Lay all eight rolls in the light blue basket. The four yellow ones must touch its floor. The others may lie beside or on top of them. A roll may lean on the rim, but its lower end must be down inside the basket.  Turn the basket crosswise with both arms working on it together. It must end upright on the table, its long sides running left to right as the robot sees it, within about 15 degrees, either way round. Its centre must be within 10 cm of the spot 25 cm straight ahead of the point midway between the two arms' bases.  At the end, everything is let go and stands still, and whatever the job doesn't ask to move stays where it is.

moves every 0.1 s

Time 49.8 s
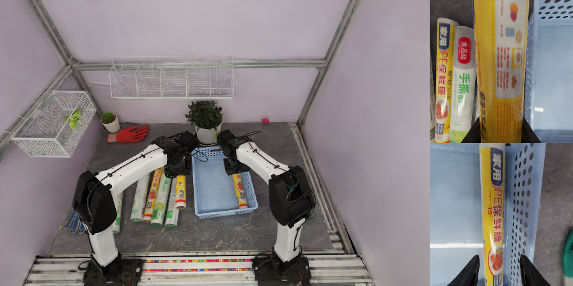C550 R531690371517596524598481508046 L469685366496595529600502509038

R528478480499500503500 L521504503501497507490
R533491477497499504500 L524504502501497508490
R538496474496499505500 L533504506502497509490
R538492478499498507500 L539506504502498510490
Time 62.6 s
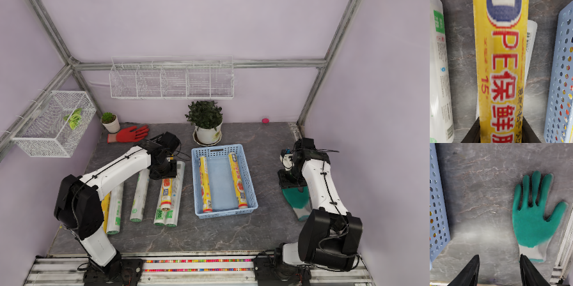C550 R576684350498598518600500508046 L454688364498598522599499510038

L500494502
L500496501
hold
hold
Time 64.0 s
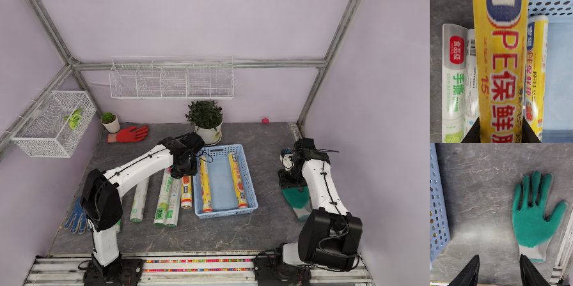C550 R576684350498598518600500508046 L473686366498596529600500508038

L537499506504497501490
L538500506504497501490
L536501505503497501490
L535502504503497501490
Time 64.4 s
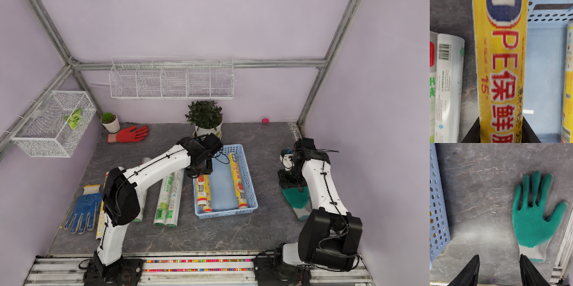C550 R576684350498598518600500508046 L490686369498594534600499508038

L535502504503497501490
L534507502503497502490
L533512500502497503490
L519525495500498504490
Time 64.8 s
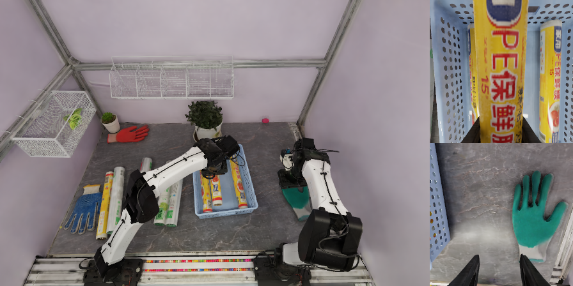C550 R576684350498598518600500508046 L504688369499593537600497509038

L506536491497498504490
L495544494493498503490
L496546500491498501490
L499533504493498498490
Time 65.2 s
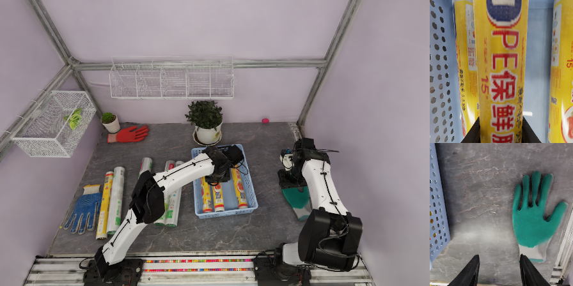C550 R576684350498598518600500508046 L505699367495595532600502509038

L498534504493498498490
L497532503493499498490
L498532502493499498490
L498529501494500499490
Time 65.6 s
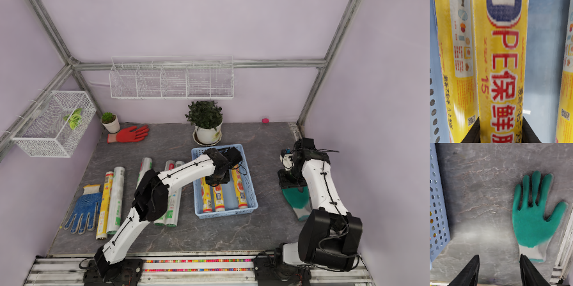C550 R576684350498598518600500508046 L505705368496596529599501510038

L492523500495500499490
L488517499496500499490
L486512499496500499490
L487502501498500498490
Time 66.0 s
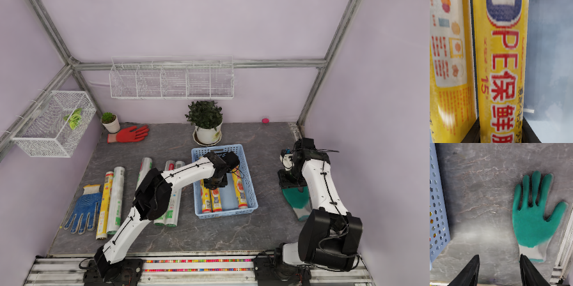C550 R576684350498598518600500508046 L503714367493597525599504511038

L490495502499500497490
L488495500499500497490
L486496500
L487496500
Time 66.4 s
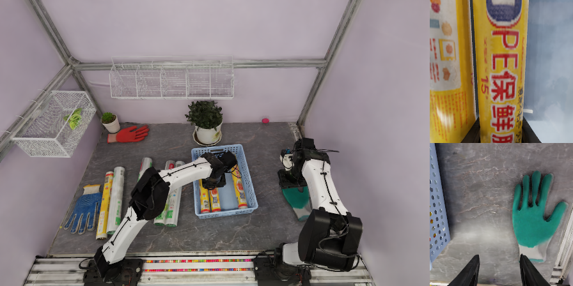C550 R576684350498598518600500508046 L501714367495597525599502511038

L490496501
L492496500
L492496500
L493496500
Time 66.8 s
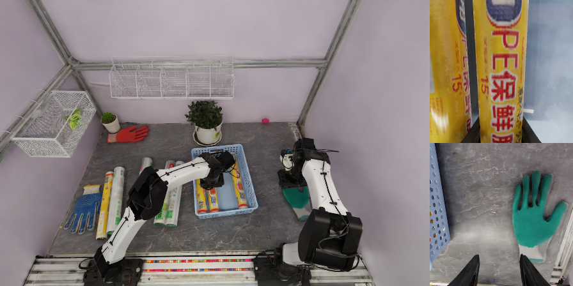C550 R576684350498598518600500508046 L499714367496597525599502511038

L497496500
L499497498
L501497497
L502497498
